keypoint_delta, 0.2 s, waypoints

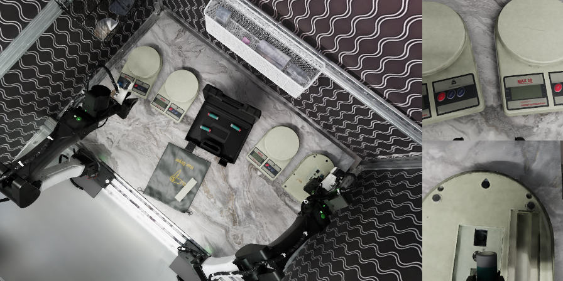R 434 1007 -29, 38 78 49, 80 -1 -60, 13. L -309 944 291, 44 71 55, 78 0 -63, 35. Camera 1096, 0 99 13, 100 0 0

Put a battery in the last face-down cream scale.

R521510490517498493503499498 L500500500504500497497500503
